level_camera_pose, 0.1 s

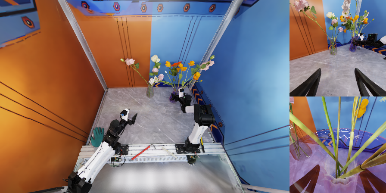R 341 734 655, -28 14 95, 96 1 28, 93. L -109 645 367, 53 3 85, 85 0 -53, 79. Camera 878, -1 77 64, 100 1 0
R585684414472514595596501528093 L473661342553503585585500447079

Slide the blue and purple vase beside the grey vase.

R588679403472511595596500528093 L473661342553503585585500447080
